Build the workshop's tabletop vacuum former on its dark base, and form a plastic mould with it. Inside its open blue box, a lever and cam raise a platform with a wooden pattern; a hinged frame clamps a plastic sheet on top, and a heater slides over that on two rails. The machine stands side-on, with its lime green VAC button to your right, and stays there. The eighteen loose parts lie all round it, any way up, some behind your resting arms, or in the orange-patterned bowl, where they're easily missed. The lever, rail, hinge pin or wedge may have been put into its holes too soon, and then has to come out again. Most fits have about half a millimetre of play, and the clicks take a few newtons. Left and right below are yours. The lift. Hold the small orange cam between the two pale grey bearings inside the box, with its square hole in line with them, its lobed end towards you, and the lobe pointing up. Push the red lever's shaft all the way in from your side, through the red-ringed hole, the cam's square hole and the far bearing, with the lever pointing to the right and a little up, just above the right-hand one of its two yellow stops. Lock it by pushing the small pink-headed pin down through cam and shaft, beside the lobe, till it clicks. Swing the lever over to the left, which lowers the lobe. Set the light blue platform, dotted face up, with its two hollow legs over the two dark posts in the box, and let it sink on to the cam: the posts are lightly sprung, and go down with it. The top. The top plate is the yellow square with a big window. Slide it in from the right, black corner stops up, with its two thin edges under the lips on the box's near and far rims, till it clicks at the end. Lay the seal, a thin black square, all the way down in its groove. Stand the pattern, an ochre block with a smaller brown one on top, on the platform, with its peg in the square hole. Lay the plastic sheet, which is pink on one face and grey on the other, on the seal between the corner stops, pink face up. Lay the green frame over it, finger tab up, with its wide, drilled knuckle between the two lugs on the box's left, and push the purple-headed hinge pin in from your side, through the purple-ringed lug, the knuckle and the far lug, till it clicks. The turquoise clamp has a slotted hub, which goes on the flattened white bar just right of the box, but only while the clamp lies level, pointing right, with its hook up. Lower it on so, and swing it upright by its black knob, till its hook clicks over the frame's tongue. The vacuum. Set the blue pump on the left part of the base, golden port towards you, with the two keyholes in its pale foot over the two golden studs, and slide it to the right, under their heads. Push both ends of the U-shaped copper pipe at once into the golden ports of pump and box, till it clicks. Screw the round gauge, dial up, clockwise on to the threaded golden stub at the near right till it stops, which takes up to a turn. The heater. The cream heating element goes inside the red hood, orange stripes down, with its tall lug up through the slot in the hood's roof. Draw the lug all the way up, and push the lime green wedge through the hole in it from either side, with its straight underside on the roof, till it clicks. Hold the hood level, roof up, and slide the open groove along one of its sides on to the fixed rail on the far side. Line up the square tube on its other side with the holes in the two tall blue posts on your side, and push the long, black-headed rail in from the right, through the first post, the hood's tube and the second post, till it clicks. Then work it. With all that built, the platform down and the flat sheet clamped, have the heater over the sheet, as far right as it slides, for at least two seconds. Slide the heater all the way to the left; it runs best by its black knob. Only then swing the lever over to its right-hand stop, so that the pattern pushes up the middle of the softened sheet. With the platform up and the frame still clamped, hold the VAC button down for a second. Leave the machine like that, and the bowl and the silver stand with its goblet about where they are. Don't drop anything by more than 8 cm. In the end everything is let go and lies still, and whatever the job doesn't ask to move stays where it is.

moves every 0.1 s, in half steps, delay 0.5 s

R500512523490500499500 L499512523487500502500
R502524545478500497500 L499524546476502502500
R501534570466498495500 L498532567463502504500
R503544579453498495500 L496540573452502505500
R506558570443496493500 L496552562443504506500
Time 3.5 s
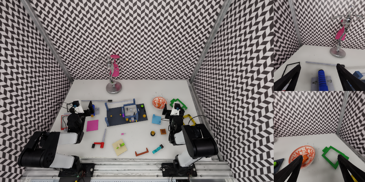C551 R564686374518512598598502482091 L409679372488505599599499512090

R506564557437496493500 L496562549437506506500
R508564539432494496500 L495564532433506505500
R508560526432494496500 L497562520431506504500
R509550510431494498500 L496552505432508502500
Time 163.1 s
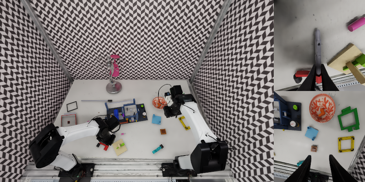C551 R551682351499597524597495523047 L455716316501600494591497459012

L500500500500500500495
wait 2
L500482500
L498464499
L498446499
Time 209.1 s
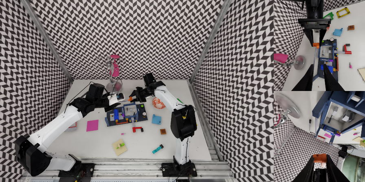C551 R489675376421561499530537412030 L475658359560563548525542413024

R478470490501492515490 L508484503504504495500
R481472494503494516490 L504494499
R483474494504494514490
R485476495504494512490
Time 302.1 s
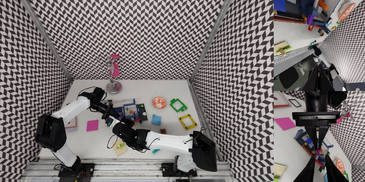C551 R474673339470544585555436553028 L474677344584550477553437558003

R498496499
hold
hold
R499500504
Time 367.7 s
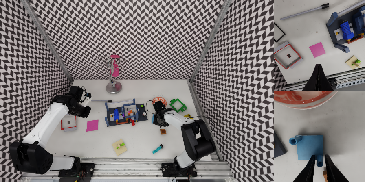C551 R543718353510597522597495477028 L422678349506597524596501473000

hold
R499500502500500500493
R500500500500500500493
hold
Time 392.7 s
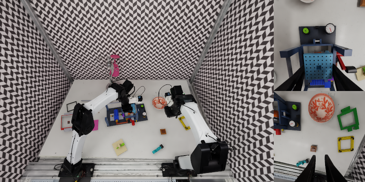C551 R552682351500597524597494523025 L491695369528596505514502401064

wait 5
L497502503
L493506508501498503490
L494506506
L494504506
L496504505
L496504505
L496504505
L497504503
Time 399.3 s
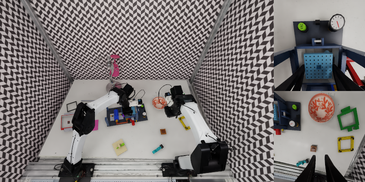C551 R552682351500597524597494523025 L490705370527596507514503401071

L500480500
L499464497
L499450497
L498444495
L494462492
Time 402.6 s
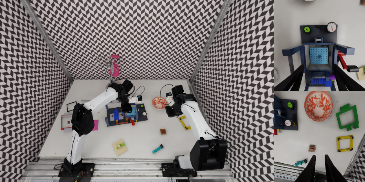C551 R556685352501598521597494522026 L489693371527596507515503401073

R580520521491486495500 L423498491494464506500
R581522517491486495500 L421494490496464507500
R581522511491486495500 L423492491497464508500
R580524506491486497500 L425492489499464508500
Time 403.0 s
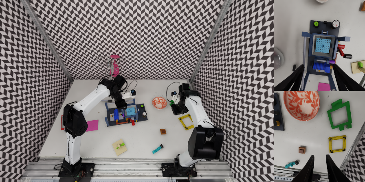C551 R568689356506599515597491523032 L479684372528595511529503404073

R579524504490486499500 L424498487497464508500
R580526502490486499500 L425500485497464508500
R580528496489486501500 L420500481498460506500
R577532490491486501500 L415502477498456506500
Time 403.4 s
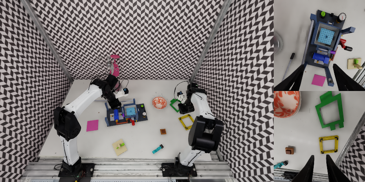C551 R581695359507599509596490526032 L468681370526596513544500410073

R558524490493488502500 L432502483498464506500
R535528495496488501500 L432504483500462506500
R516532503500490500500 L429508478500460506500
R508528507500492500500 L438514479497466508500
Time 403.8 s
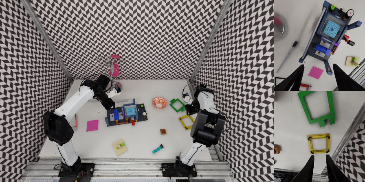C551 R595700359508600503595491529032 L456678367522596516559500419073

R501524503499494502500 L434508477500462506500
R498516499497494501500 L434510475500460506500
R497510497 L439516473498466506500
R495506496 L445514477498468506500
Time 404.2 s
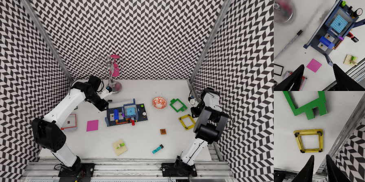C551 R604705356507600500595493531032 L445676363519596519573499432073

R495506496 L451514481500470506500
R496506494 L454520480498472506500
R496506494 L459518484498474506500
R498506495 L470514494500482506500
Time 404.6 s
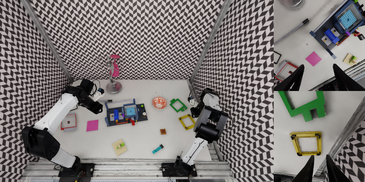C551 R605708358508600501594492533032 L435676357515596521584499446073

R497504497 L474516495500484506500
R499502497 L476518496499486508500
L475518493499484508500
L476516496500486506500
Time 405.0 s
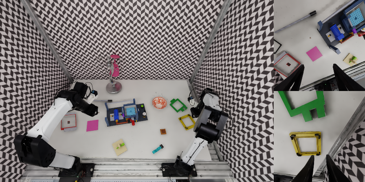C551 R605708358508600501594492534032 L429676353512597523591498458073

L474516495500486506500
L474516495500486506500
L479514499500488506500
L484514503500492506500
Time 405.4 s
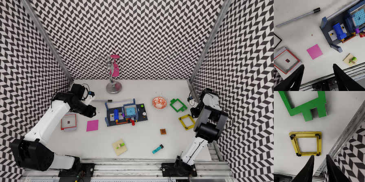C551 R605709358508600501593492535032 L426676351511597523593498464073

L487514506500494506500
L487516506497494508500
L489516507497494508500
L489514507499496508500
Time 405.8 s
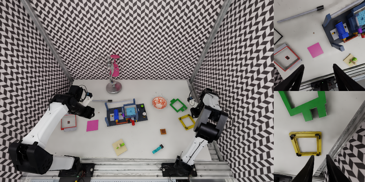C551 R605709358508600501593492535032 L424676349510597524595498469073

L491514508498496506500
L494512504
L496510505
L499506504
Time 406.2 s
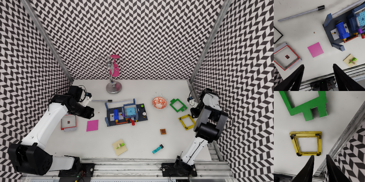C551 R605709357508600500593493535032 L423676348510597524596498471073

L500504500
hold
hold
hold
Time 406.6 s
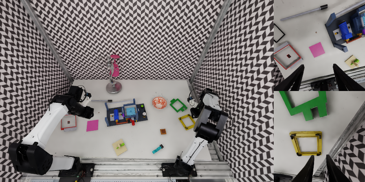C551 R605709357508600500593493535032 L422677349507597525596500472073

R497504501
R496510499501500503500
R498520499
R501530503
R504534508
R505538510
R506526513
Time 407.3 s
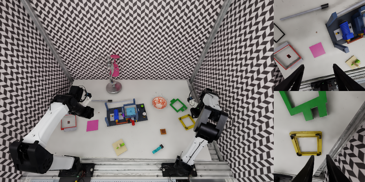C551 R605709357507600500593493535032 L422678349506597524596501473073

R506522515
R506520515505500498500
R502522511
R503518510
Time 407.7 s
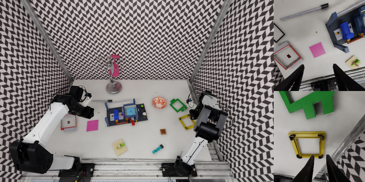C551 R603713356506600498594495535032 L422678349506597524596501473073

R503516510
R505514510
R503518510
R503520510
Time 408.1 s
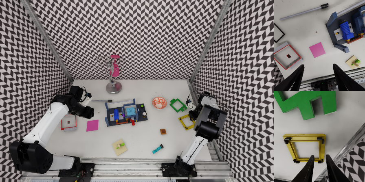C551 R604717356506600499594495535032 L422678349506597524596501473073

R504514508
R503508510
R503504510
R504502508
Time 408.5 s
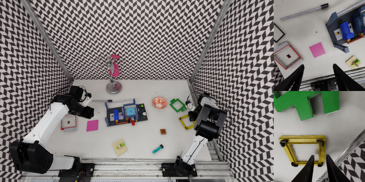C551 R604719356506600499594495535032 L422678349506597524596501473073

R502504507
R502504507
R502502507
R501502504
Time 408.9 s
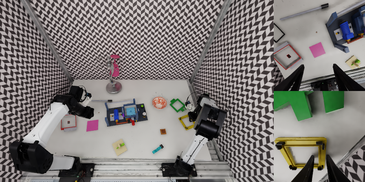C551 R604721356506600499594495535032 L422678349506597524596501473073

hold
hold
hold
R498500499500500500493
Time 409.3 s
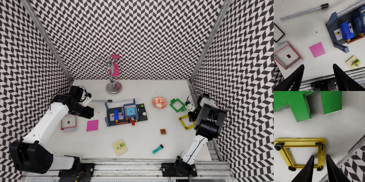C551 R604721357506600500594494535032 L422678349506597524596501473073

R498500499500500500493
hold
hold
hold
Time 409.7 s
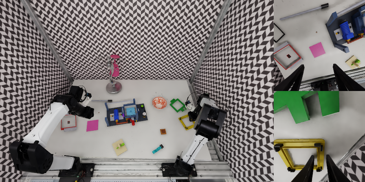C551 R604721357507600500594494535032 L422678349506597524596500473073

hold
R498500499500500500493
R498500499500500500493
hold
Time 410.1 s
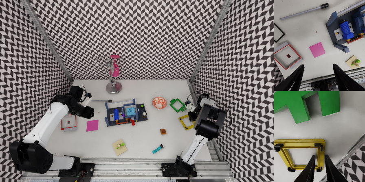C551 R604721357506600500594494535026 L422678349506597524596500473073

hold
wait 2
R501500498500500500495
R501500498500500500495
hold
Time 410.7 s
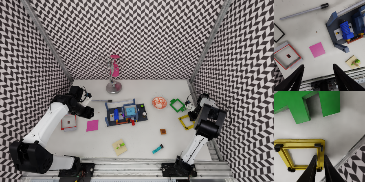C551 R604721357506600500594494535020 L422678349506597524596500473073

hold
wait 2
R501500498500500500491
R501500498500500500491
R501500498500500500492
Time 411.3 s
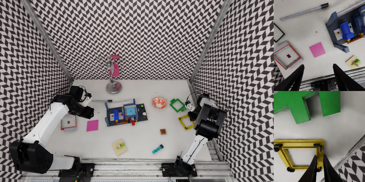C551 R604721357506600500594494535017 L422678349506597524596500473073

hold
hold
R501482498
R499464497
R501448496
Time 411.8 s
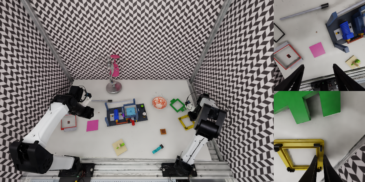C551 R604721357506600500594494535016 L422678349506597524596500473073

R503432497
R507434504
R509440511506500496490
R509454511506500496490
R508462509
R509464511506500496490
R510464514506500496490
R510468514508500496490
